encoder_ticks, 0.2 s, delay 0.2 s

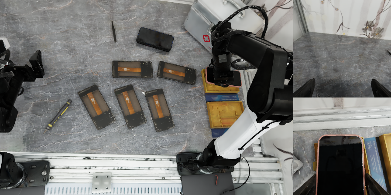R joints -7 110 70 -50 31 91, 324 -428 44, -7 -52 -85, -99 13 0, 74. L joints 1 93 12 68 4 -5, 366 294 98, 97 -7 -23, -5 -99 10, 94. Camera -8 10 707, 34 -17 -93, -6 -99 15
1967,3295,2843,1479,2403,3082,74,2062,3102,2184,2817,2090,1991,94

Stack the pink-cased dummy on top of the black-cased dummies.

2002,3168,2805,1476,2397,2915,34,2062,3102,2184,2817,2090,1991,94
